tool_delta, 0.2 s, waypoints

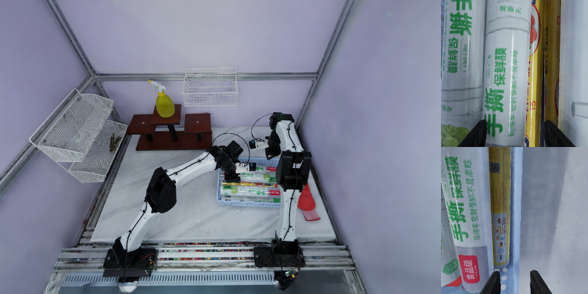R 242 768 565, -7 100 -1, 5 1 100, 27. L 80 797 457, 43 90 9, -4 12 -99, 56. Camera 884, -1 78 63, 100 1 0

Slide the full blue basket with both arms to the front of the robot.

R500500500500500500499 L512522458500497502470
